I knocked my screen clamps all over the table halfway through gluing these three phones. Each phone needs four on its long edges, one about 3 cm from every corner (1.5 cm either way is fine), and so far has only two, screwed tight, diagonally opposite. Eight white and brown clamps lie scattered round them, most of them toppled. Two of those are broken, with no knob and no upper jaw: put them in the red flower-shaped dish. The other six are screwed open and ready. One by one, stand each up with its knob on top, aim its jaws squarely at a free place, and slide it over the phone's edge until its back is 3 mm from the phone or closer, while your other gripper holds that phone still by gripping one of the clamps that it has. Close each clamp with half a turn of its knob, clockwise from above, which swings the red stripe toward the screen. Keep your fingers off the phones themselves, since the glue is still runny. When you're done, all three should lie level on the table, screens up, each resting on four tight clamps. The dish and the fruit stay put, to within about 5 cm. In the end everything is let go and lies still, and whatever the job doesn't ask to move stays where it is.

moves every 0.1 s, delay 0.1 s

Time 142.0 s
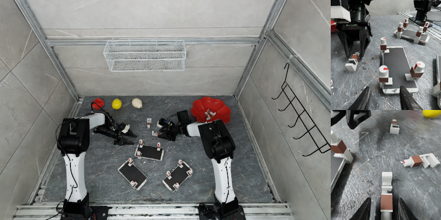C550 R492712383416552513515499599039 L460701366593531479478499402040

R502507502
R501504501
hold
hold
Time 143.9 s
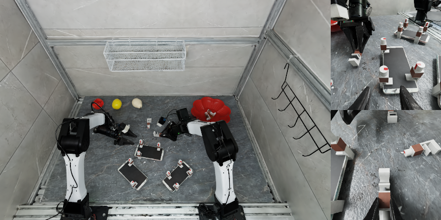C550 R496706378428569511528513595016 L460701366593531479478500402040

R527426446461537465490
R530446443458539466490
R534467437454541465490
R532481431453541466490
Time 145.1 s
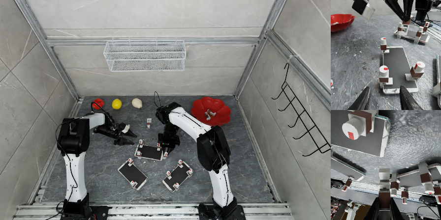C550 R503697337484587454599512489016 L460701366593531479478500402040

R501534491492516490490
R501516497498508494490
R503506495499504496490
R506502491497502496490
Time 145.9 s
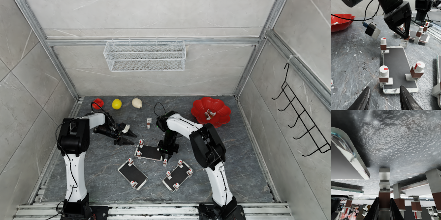C550 R502706337483586452597504474016 L460701366593531479478500402040

R507501489496500496490
R507501490496499496490
R507501491497499496490
R508501491497499496490
R508501491497499496490
R507501492497499496490
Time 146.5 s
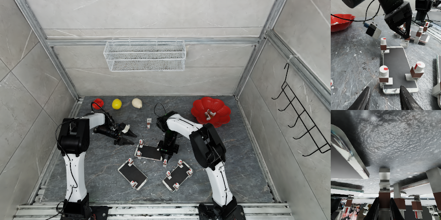C550 R502706336483585451596504474016 L460701366593531479478500402040

R507501493498499496490
R507501494498499496490
R508501494498499496490
R507501494498499496490
R507501493498499496490
R507501493498499496490
R507501494498499496490
R507501494498499496490
R508501494498498496490
R507500494498498496490
R504499497499499498529
R500498501500500500529
R504488498500496498523 L509504502503502499500
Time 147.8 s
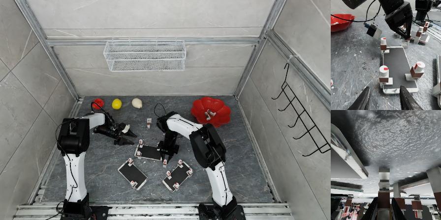C550 R502706335483585450596503473043 L460701366593531479478500402040

R507475498501491497500 L517508505507503499500
R509470498504475499500 L524506504509503498500
R509468500508461502500 L530504502509503498500
R507468503512447508500 L524502498503501498500
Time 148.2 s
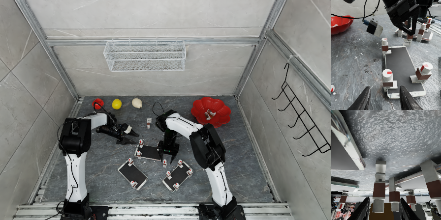C550 R503701335491587451599504489043 L466703366592532478475507403040

R506468505515438511500 L517498497499499499500
R505466508516434514500 L508497498496498499500
R504463509518432515500 L504497497495498499500
R501467511519431516500 L502504496494499499500
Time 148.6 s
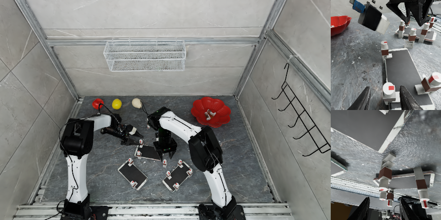C550 R502695335507592462587513548043 L469703366592533478475506403040

R497469512521431518500 L502510495493499499500
R492482515522431519500 L502510495494499499500
R488497517523432519500 L502510495494499499500
R488508516523432518500 L502510495494500499500
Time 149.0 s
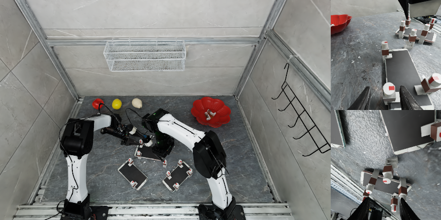C550 R502693335510598481537514592043 L469703366592533478475504403040

R485510518522432518500 L502509495495500499500
R485506517520435517500 L502509495495500498500
R485500516519439517500 L502509496496500498500
R490497511513453512500 L502508496496500498500
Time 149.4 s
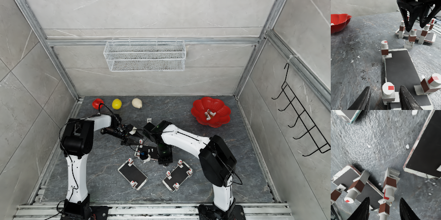C550 R503701334504600495476506597043 L469704366592533478476502403040

R495495506508466507500 L502506496497500499500
R495495507505479504500 L502502497
R495497507504488503500
R495496507503493502500
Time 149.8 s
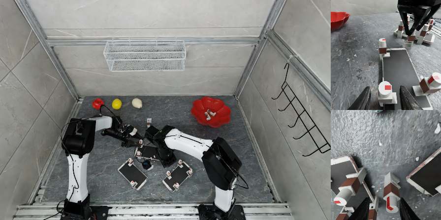C550 R503703334502600498452503588043 L470705364592531476475500403040

R496496506503496502500
R497496506503497502500
R497496505503498502500
R497495505503498502500
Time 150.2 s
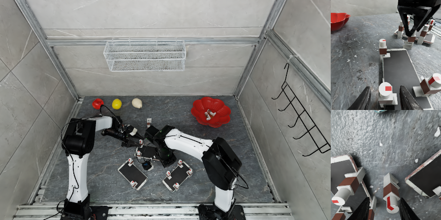C550 R503703334502600498450502586043 L470705365592531477475500403040

R497495505503499501500
R497494505503499501500
R497494505
R496494504
